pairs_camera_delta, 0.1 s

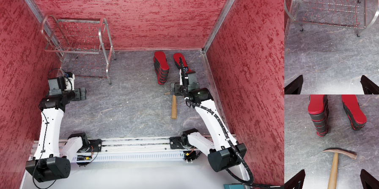R 215 -45 860, -5 -22 97, 100 -3 4, 94. L -369 -14 849, -2 -20 98, 100 -3 2, 94. Camera 955, 1 -46 -89

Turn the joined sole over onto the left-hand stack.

R: position x=+5 y=+13 z=+1 rotation rx=-0.8 ry=+0.9 rz=+0.2 grip=+1 | L: position x=+0 y=+0 z=+0 grip=+1
